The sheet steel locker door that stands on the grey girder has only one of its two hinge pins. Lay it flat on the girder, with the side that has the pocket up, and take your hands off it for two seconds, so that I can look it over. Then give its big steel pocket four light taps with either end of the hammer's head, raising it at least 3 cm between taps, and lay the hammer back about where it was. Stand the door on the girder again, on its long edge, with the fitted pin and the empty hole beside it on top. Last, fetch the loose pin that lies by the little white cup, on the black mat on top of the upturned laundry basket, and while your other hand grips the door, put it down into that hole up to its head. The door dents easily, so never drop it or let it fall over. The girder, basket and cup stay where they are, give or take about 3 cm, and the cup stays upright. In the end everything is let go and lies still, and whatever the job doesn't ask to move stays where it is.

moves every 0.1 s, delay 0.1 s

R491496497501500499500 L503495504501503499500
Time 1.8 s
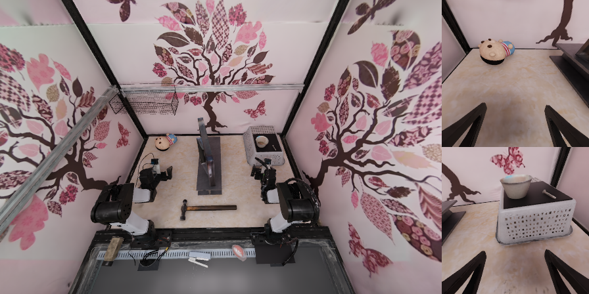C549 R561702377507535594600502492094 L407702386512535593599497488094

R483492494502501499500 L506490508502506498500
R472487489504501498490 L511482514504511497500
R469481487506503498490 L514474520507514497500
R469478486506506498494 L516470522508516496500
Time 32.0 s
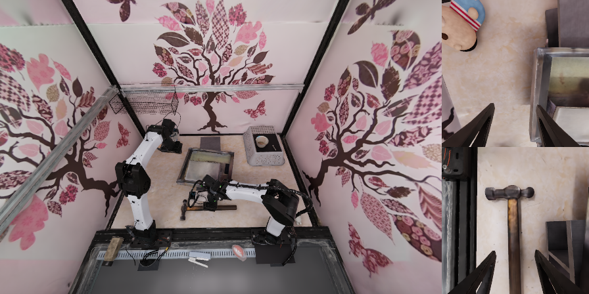C549 R478705325454589499496499600063 L427682398506596528598499481067

R484520498499499500500
R479526497
R478526498
R480517500
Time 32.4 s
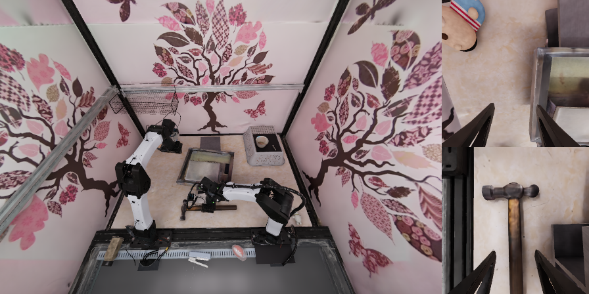C549 R476709324456590498496500600063 L427682398506596528598499481067

R481512502502499503500
R483510503502499503500
R485512502
R487512501
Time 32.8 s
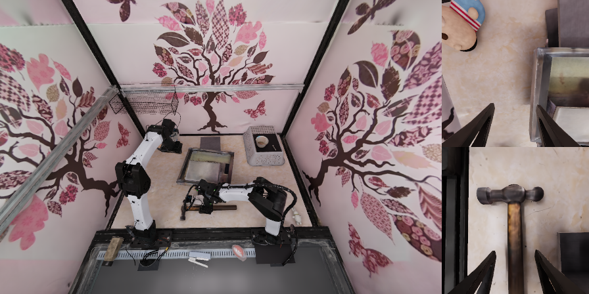C549 R473714324455589498495500600063 L427682398506596528598499481067

R488512500
R488511500
R489511500
R490510501
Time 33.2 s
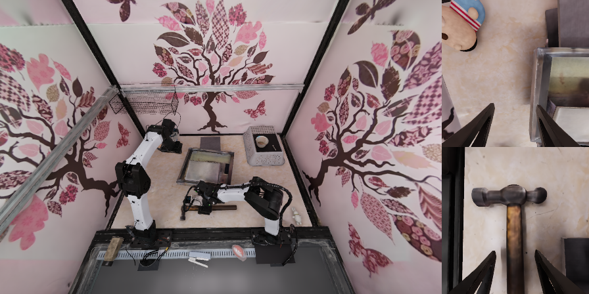C549 R471717324455589498495500600063 L427682398506596528598499481067

R491508501
R492506500
R493505500
R494505499
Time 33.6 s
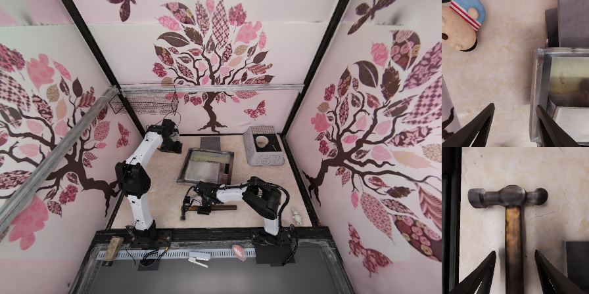C549 R470718324455589498495499600063 L427682398506596528598499481067

R494505499
R494505499
R496504500
R498502500
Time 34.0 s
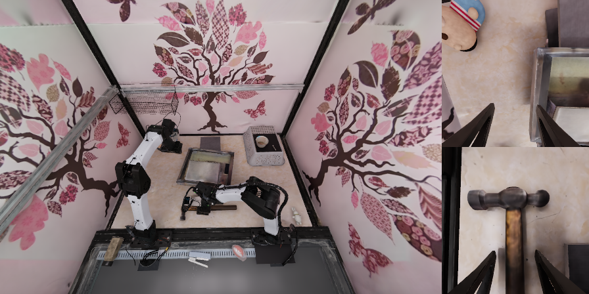C549 R469719324455589498495499600063 L427682398506596528598499481067

hold
hold
hold
hold
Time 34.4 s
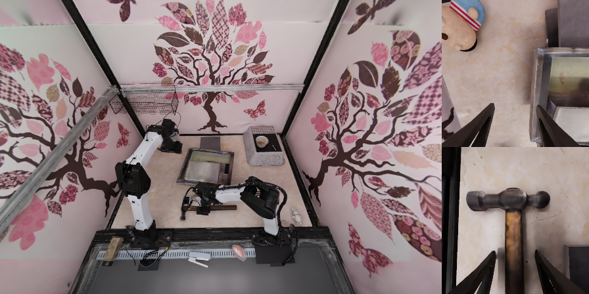C549 R469719324454589498495499600063 L427682398506596528598499481067

hold
R500501500500500499460
R500501500500500499460
R501501500500500499460
R501501501500500500473
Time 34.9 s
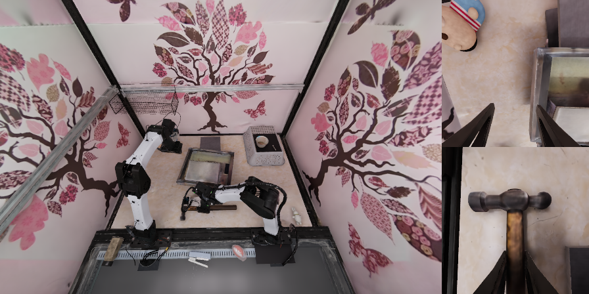C549 R468719324454589498494499600028 L427682398506596528598499481067

R501501501500500500473
R501501501500500499473
R501487502504501499490
R501473502508502498490
R503451502515504497490
R506430503521505497490
